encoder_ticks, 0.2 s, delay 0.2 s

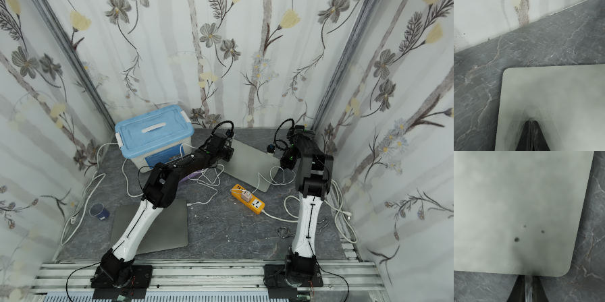R joints -10 137 114 -62 -10 -72, 478 -356 14, 8 16 -98, 88 -47 -1, 6. L joints -34 153 125 -9 0 -1, 578 -87 28, 66 -45 -60, -57 -82 -1, 0. Camera -127 -68 887, 63 0 -78, 0 -100 0
1932,3610,3344,1338,1940,1234,6,1664,3790,3472,1951,2046,2034,0

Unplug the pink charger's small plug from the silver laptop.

1908,3596,3334,1300,1988,1381,0,1666,3809,3468,1926,2049,2035,0
